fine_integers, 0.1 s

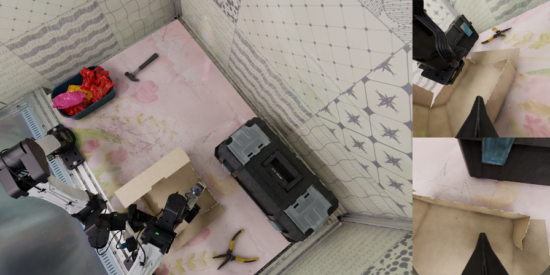R 308 -176 57, 65 13 -75, 21 -98 1, 0. L 141 -155 66, 77 -55 -32, -61 -50 -62, 0. Camera 329 -209 938, 16 21 -96, 80 -60 1
30818,-17577,5664,-28605,-3047,-10880,0,14052,-15468,6607,-19788,15455,-17945,0

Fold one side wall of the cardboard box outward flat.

30808,-17531,5671,-28595,-3065,-10883,0,14061,-15644,6985,-19845,15266,-18226,0
